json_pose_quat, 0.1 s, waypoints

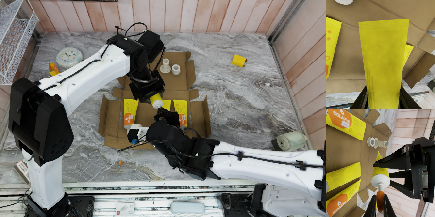R 268 -8 143, 87 22 -44, 42 14 90, 11. L 337 13 114, -2 -31 -95, 37 -88 28, 40. Camera -5 8 702, 45 -3 -89, -2 -100 3
{"right": {"position": [0.268, -0.008, 0.143], "rotation": [0.332, 0.511, 0.677, 0.413], "gripper": 0.011}, "left": {"position": [0.337, 0.013, 0.114], "rotation": [0.153, 0.970, 0.185, -0.038], "gripper": 0.040}}

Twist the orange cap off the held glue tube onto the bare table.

{"right": {"position": [0.252, -0.013, 0.146], "rotation": [0.334, 0.514, 0.666, 0.425], "gripper": 0.000}, "left": {"position": [0.342, 0.016, 0.114], "rotation": [0.153, 0.969, 0.190, -0.027], "gripper": 0.030}}
